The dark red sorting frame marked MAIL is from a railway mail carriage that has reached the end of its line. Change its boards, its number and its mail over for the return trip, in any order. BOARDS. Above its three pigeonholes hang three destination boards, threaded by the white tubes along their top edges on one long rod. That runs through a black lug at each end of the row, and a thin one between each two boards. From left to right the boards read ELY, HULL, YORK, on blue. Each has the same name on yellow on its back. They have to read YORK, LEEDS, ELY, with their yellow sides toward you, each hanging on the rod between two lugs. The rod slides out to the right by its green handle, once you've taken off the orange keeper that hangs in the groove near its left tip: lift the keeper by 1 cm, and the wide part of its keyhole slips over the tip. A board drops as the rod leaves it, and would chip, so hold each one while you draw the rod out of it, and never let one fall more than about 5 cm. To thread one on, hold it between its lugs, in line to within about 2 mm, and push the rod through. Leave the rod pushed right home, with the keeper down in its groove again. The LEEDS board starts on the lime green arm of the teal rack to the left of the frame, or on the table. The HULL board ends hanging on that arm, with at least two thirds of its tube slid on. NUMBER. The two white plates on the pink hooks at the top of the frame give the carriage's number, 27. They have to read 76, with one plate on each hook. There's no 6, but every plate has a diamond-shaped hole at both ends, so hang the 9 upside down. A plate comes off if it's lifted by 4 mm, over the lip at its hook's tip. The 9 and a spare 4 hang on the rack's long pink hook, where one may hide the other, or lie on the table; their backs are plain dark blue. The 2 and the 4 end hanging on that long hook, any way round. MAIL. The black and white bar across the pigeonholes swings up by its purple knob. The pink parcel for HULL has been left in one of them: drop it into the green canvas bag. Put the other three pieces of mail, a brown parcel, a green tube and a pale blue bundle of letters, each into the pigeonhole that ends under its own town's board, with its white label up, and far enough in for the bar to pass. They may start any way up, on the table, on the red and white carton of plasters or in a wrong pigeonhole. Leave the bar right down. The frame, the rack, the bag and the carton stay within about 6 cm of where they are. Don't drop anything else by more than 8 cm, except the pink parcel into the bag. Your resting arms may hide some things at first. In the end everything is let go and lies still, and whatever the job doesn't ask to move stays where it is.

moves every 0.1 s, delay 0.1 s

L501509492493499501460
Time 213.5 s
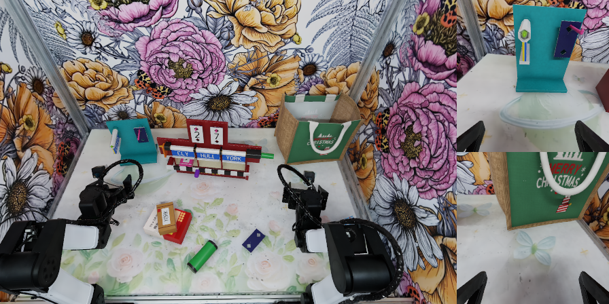C550 R570699382521530593598492480095 L405693385492524597599494509095

L502518485486497502460
L511496480489498504466
L518471478495499506486
L524454478501500507493
L525453480503500508500
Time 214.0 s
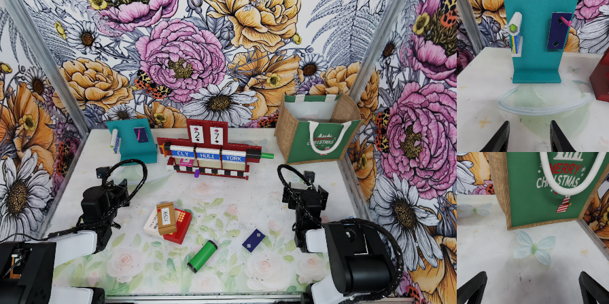C550 R570699382521530593598492480095 L412687379493529595600498508043

L528462488503499508500
L530466495504499507500
L537476505504499507500
L542480513506499507500
L551493518505500508500
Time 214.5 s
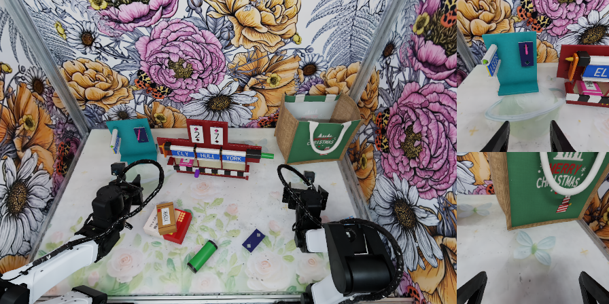C550 R570699382521530593598492480095 L430677376498525597600506501043

L557502520505500508500
L561508516505500507500
L563509513506500506500
L559511506506501505500
L555513501506502504500
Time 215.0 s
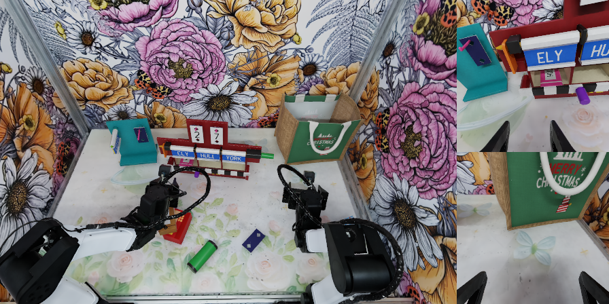C550 R570699382521530593598492480095 L458690380503529596598519491043

L546512499506502504500
L542510501505502503500
L527504510505500501500
L516500519505498500500
L506496520504497499500
